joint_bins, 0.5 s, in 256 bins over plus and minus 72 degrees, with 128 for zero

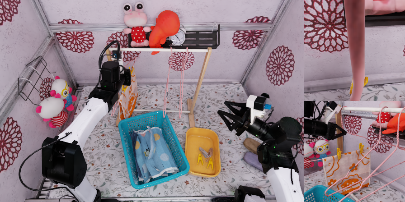R joints -11 43 39 12 -60 9, 249 -203 381, 64 76 8, 77 -64 0, 50. L joints -15 95 84 -6 -8 -3, 509 185 349, 96 -13 -26, -13 -99 0, 4. Camera -130 61 886, 64 -1 -77, -2 -100 -1

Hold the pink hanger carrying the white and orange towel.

128 128 128 128 128 128 137 130 129 141 111 132 130 0
